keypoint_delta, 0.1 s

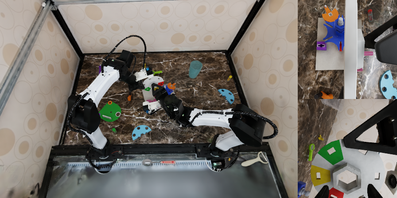R 22 712 443, -45 18 88, -33 -94 2, 55. L -49 728 462, 55 84 5, 22 -9 -97, 4. Camera 923, -2 88 47, 100 2 0

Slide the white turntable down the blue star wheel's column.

R494504508502502502500494501 L500500500499500504501500496
